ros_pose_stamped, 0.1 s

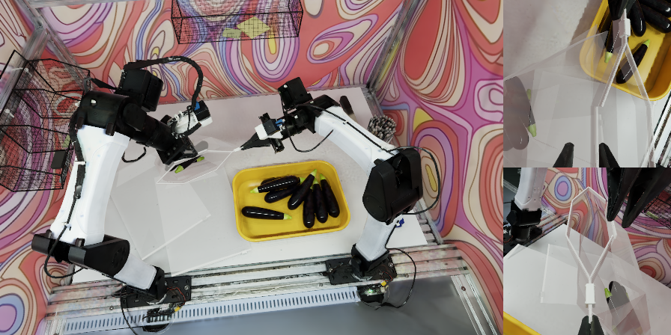R 297 3 274, -26 94 -23, 85 34 40, 2. L 273 140 316, 18 -45 -88, -91 -41 2, 17. Camera -114 14 865, 50 -3 -86, -10 -99 -3
right_pose: {position: {x: 0.2969, y: 0.0033, z: 0.2745}, orientation: {x: -0.332, y: -0.711, z: -0.472, w: 0.403}}
right_gripper: {position: 0.0016}
left_pose: {position: {x: 0.2727, y: 0.1397, z: 0.3155}, orientation: {x: 0.815, y: -0.523, z: 0.205, w: 0.144}}
left_gripper: {position: 0.0169}

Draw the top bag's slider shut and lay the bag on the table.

right_pose: {position: {x: 0.2962, y: 0.0028, z: 0.2783}, orientation: {x: -0.323, y: -0.710, z: -0.478, w: 0.405}}
right_gripper: {position: 0.0000}
left_pose: {position: {x: 0.2759, y: 0.1366, z: 0.3238}, orientation: {x: 0.816, y: -0.521, z: 0.213, w: 0.133}}
left_gripper: {position: 0.0179}
